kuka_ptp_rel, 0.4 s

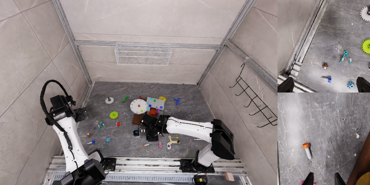R joints 63 96 66 -48 -1 -33, 153 1 88, 7 20 -98, 99 9 9, 32. L joints 37 60 66 -68 5 11, 205 437 238, 45 21 -87, 40 -91 -1, 94. Camera -119 83 849, 65 -1 -76, 1 -100 3

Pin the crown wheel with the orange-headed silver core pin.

R: PTP_REL {A1 1.80, A2 0.80, A3 -1.70, A4 1.52, A5 -0.31, A6 -2.53}
R: GRIP(32.4)
